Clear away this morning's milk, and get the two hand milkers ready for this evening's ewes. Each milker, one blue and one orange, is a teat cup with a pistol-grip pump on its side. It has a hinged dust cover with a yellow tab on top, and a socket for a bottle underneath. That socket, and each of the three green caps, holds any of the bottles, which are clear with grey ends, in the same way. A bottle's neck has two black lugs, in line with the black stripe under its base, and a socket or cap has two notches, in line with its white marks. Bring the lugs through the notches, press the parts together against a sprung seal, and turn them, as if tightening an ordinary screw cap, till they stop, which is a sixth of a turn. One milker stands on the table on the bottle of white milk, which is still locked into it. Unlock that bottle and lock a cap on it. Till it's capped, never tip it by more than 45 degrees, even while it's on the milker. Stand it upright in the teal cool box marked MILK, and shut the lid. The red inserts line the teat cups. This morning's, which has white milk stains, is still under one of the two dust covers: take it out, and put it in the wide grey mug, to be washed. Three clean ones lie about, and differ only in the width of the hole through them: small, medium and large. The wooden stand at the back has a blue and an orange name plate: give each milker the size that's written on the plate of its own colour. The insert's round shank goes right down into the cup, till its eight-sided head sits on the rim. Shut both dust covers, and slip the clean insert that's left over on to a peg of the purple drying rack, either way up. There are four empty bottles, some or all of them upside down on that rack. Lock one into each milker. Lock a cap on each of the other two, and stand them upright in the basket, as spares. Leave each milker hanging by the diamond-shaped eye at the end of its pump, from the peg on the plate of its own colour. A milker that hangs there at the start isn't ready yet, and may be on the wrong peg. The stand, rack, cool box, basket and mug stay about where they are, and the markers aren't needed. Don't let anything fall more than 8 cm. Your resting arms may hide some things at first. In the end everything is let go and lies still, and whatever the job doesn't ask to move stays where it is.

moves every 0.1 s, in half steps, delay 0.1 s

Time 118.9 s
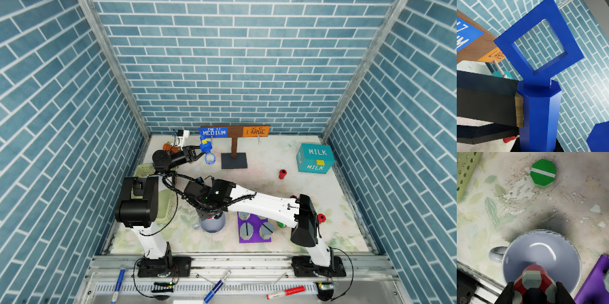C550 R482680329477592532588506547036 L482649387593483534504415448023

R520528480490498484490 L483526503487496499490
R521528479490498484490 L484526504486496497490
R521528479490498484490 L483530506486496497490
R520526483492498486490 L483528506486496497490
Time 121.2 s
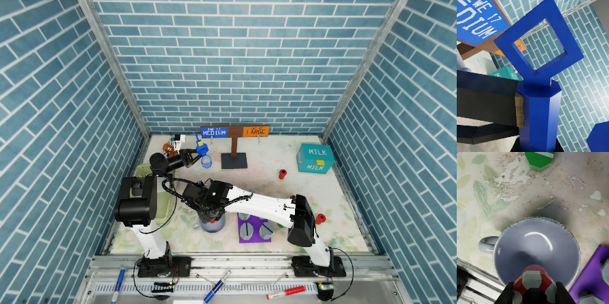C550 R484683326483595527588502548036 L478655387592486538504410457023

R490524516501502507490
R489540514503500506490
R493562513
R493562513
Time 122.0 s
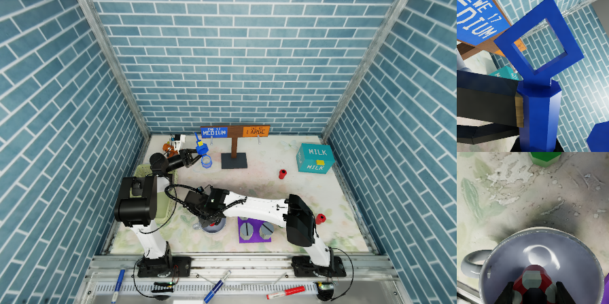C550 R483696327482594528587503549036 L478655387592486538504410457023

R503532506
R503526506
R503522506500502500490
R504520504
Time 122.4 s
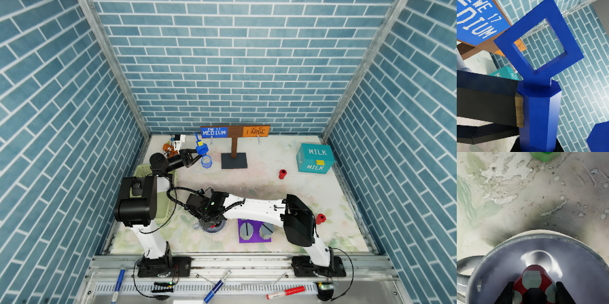C550 R483701327482594528587503549036 L478655387592486538504410457023

R506520506
R507518504
R508518503499502499490
R507514504
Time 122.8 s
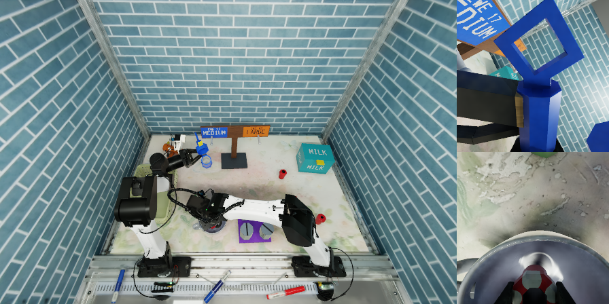C550 R483703327482594528587503549036 L478655387592486538504410457023

R507514504
R507512504
R507510504
R507508504
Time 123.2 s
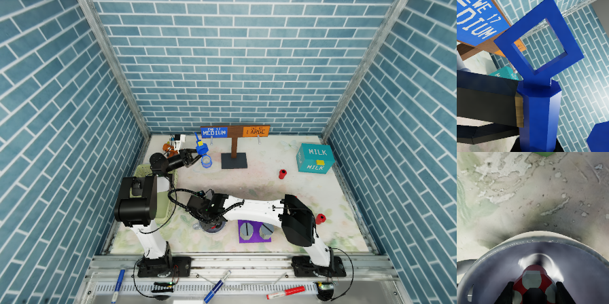C550 R483704327481594528587503549036 L478655387592486538504410457023

R507508504
R506506503
hold
hold
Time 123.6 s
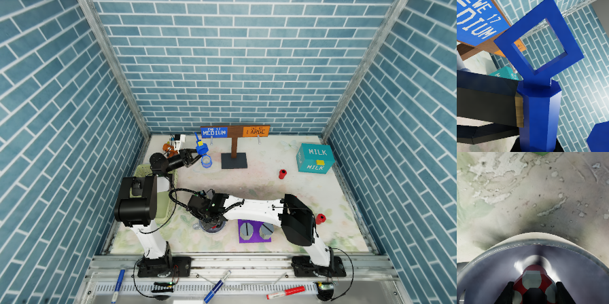C550 R484704327482594528588503548036 L478655387592486538504410457023

hold
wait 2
R500500500499500499515
R500500500499500499515
R500500500499500499514
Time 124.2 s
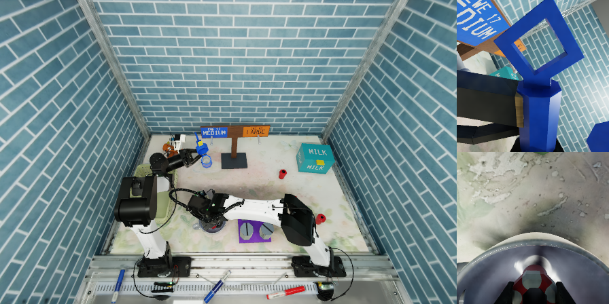C550 R484705327482595527588503548042 L478655387592486538504410456023

hold
R504494496
R506488492499500496500
R511468486
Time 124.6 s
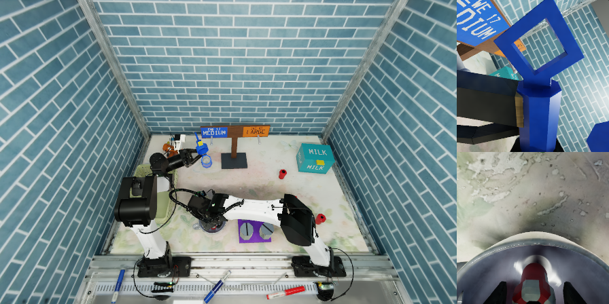C550 R485705327483595527588502548049 L478655387592486538504410456023

R513448482499498496500
R520426489499492499500
R525406497499488501500
R547396516496480504500
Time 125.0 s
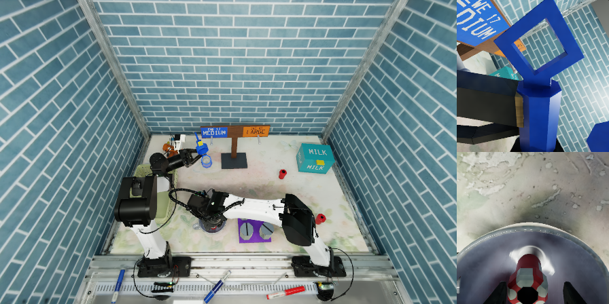C550 R487702326486596525587500549049 L478655387592486538504410456023

R562388534494476508500
R575400549494476508500
R581422547494476506500
R579446534493476501500
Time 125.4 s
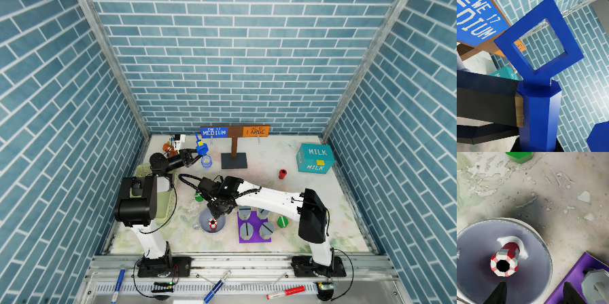C550 R495689333481596521584504555049 L478655387592486538504410456023

R576464528492474500505
R575468530494474503505
R576466534496476504500
R575464535497478506500
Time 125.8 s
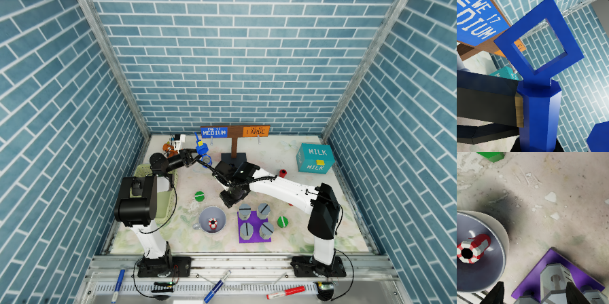C550 R507685341481597516580506560054 L478655387592486538504410456023

R572466535499478507500
R572474535499478507500
R550478516500480506500
R547480518501482507500
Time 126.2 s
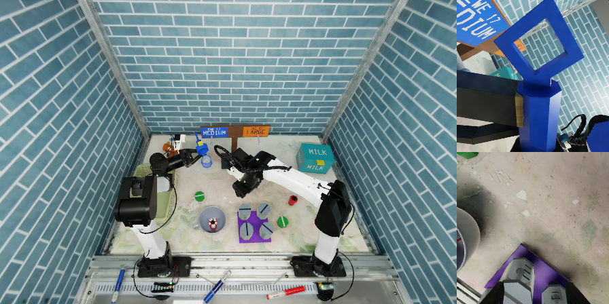C550 R520683350478597514576508564054 L478655387592486538504410456023

R551484523501482507500
R561484533503482508500
R550482527503486508500
R547484527506486508500
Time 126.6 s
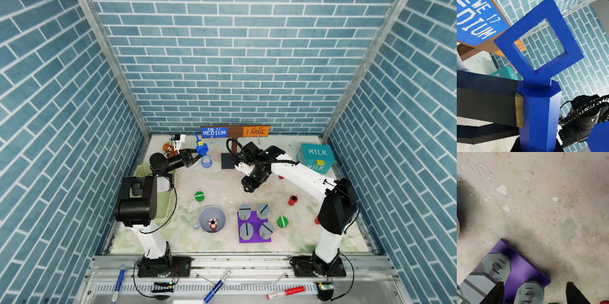C550 R529684356477597512574509567054 L478655387592486538504410456023

R545486528506484508500
R554490537506484508500
R542486531507488507500
R542492531507488507500
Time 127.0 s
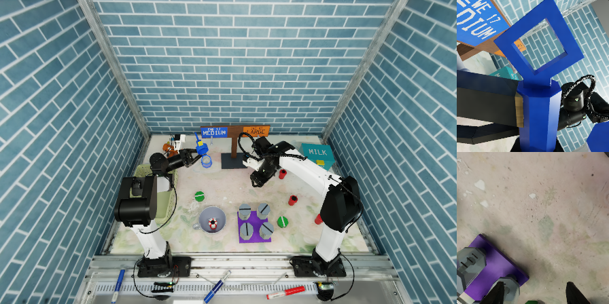C550 R538684363476596511572510569054 L478655387592486538504410456023

R544498533508486506500
R552504538508486506500
R542504531507490504500
R542508531507490504500
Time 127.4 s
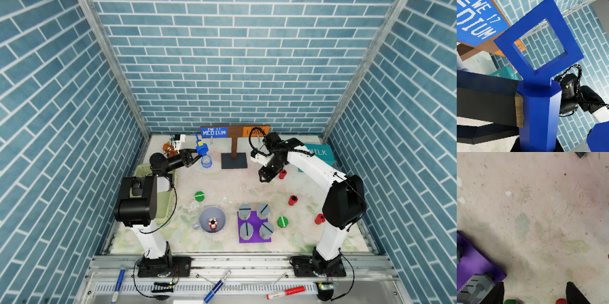C550 R547684370475596514570508571054 L478655387592486538504410456023

R544514533506488503500
R554522540506488503500
R542520531503490503500
R542520531504490501500
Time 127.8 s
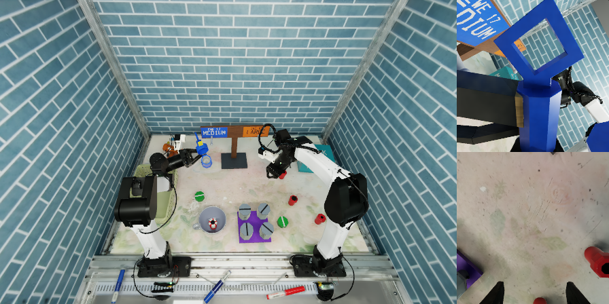C550 R557686376475595516569506572054 L478655387592486538504410456023

R542520531506488500500
R552520538507488501500
R542516531507492501500
R540514528506494500500
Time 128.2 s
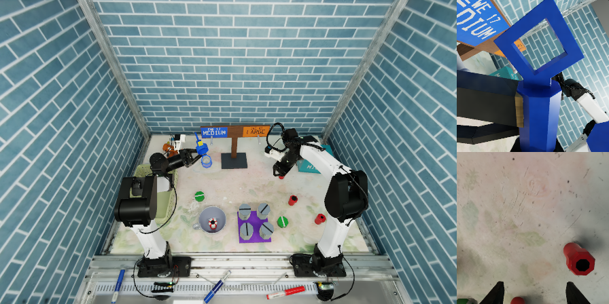C550 R566690381476595517568504573054 L478655387592486538504410456023

R528510525507492501500
R528512523504494501500
R528510523504496501500
R525506520
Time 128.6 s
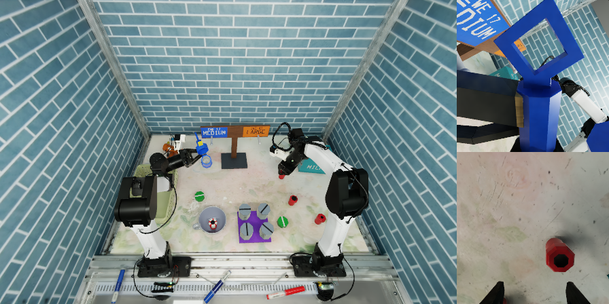C550 R573693384477596518568502573054 L478655387592486538504410456023

R514500517506496503500
R507498516506496503500
R506496514506496503500
R508498514
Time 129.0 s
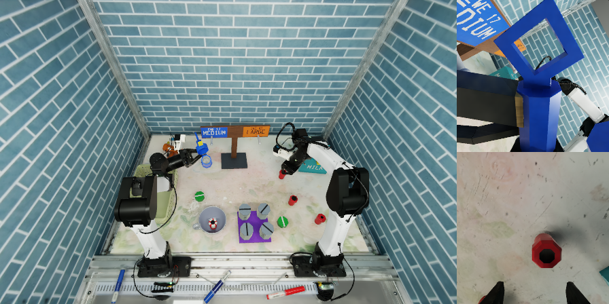C550 R577694386477596519568502573054 L478655387592486538504410456023

R508500514503498503500
R508500514
R504496513
R499492510
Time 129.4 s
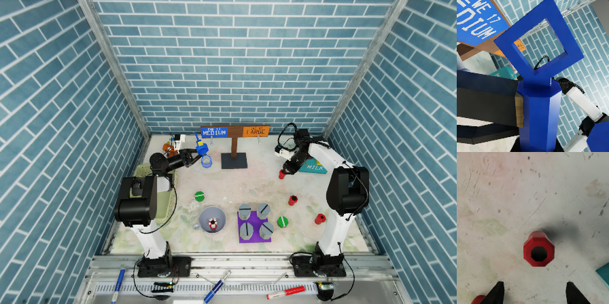C550 R579696387478596519568502573054 L478655387592486538504410456023

R496490510
R492490508
R492490508
R493492507
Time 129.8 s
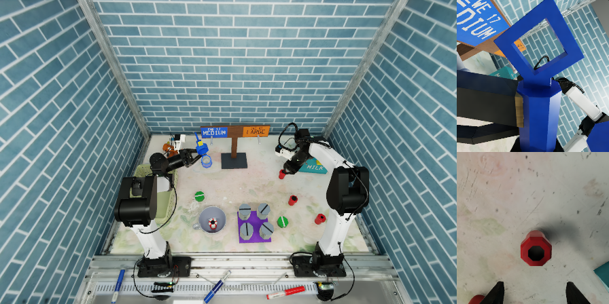C550 R580696387478596519568501573054 L478655387592486538504410456023

R496494504
R496498501
hold
hold
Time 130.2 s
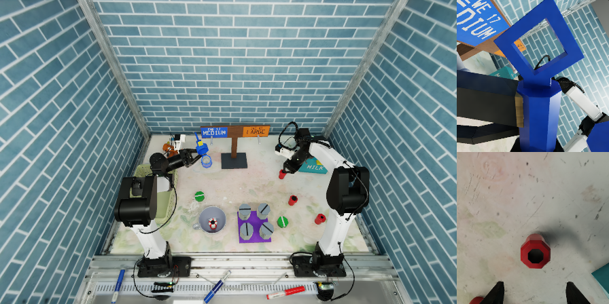C550 R579695388476595520567501574054 L478655387592486538504410456023

hold
R496506504500502500500
R493510510503502500500
R490526513
R492538514503504500500
R492548508
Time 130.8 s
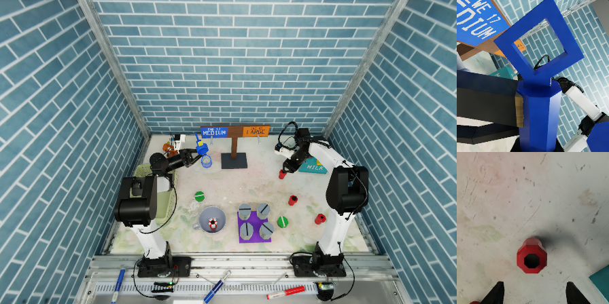C550 R579696390476594522567500574054 L478655387592486538504410456023

R490554499
R490550496494504500500
R492536494
R493530493
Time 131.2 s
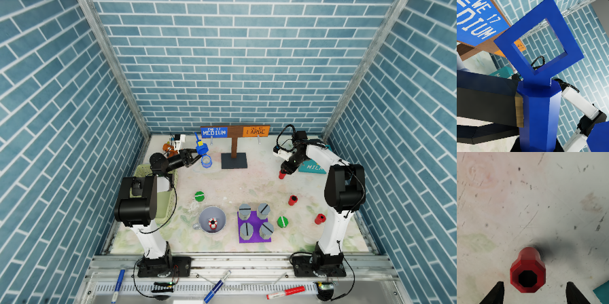C550 R578702392476594523568500574054 L478655387592486538504410456023

R493528490
R493532487494502500500
R493534487493502499500
R492534486493502499500
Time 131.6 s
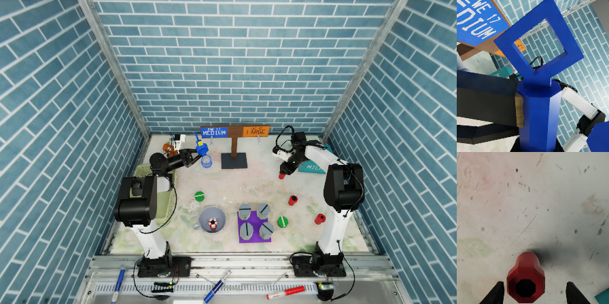C550 R577704392476594523568499574054 L478655387592486538504410456023

R492532483492502500500
R494528483493504499500
R496522484493504499500
R496520484493504499500
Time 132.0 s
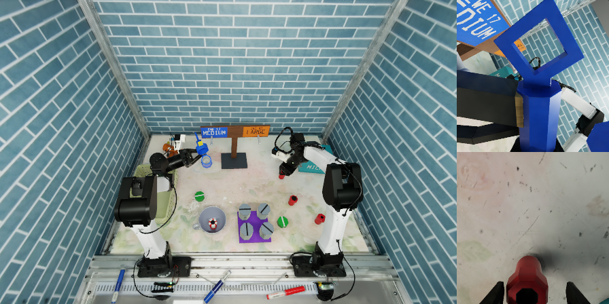C550 R577706392476594523568500574054 L478655387592486538504410456023

R496518484493504499500
R497518486493504499500
R499516484494502500500
R499516484
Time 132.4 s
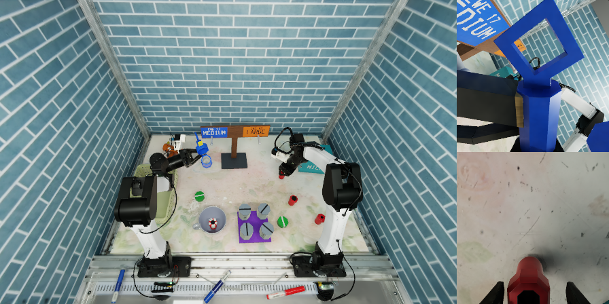C550 R576706392476594522568500573054 L478655387592486538504410456023

R500510489
hold
hold
hold
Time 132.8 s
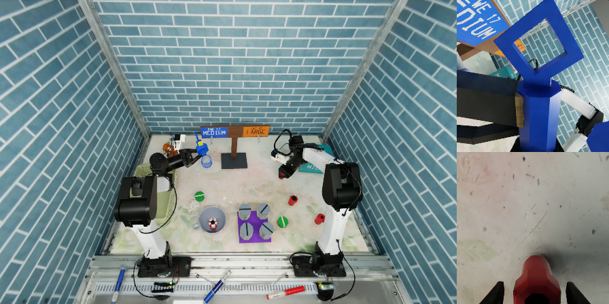C550 R576708390476595520568502573054 L478655387592486538504410456023

hold
hold
R501498501501500499460
R501498501501500499460
R501498501500500500464
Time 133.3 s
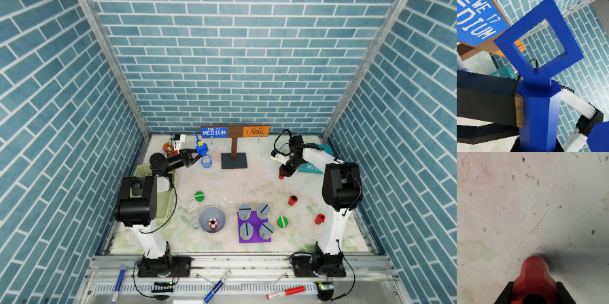C550 R576708390476595520568502573036 L478655387592486538504410456023

R501498501500500500465
R501498501500500500465
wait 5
R500488494497500500490 L504490501496492496490
R499480490494502500490 L508482500489486492490
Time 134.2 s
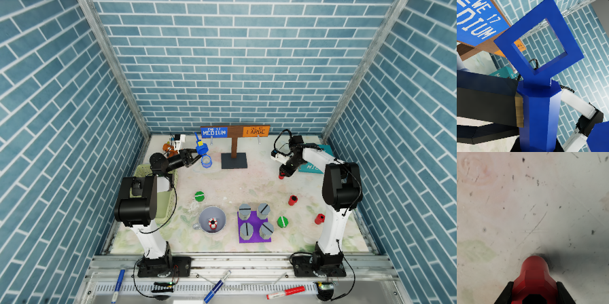C550 R576708390476595520568502573036 L478655387592486538504410456023

R489454492497504506490 L521472487480478486490
R479430493500506511490 L531464469476472482490
R459414490504506521490 L542478460473472484490
R441400486508506528490 L542502466472472489490
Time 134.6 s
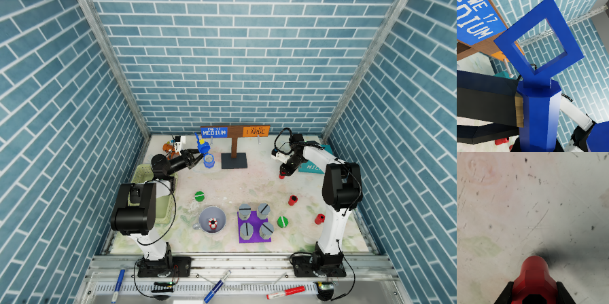C550 R576705389475595518570505571036 L482651384588484546502407463023

R436400484513506530490 L531524483470472493490
R431400482513506533490 L530552496469472497490
R429406477511508534490 L531566500470474504490
R432416472508506534490 L531568500475476506490
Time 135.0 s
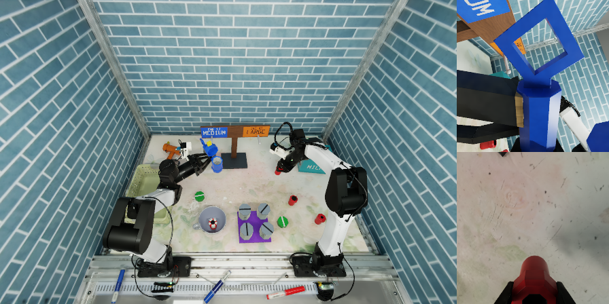C550 R568693388465591523571509570036 L489654379582488555502403476023

R429418469508506534490 L534570503479478513490
R428418467510506535490 L537570506483478517490
R431420473510506535490 L535570507484480518490
R428416476513506535490 L540578511486480523490
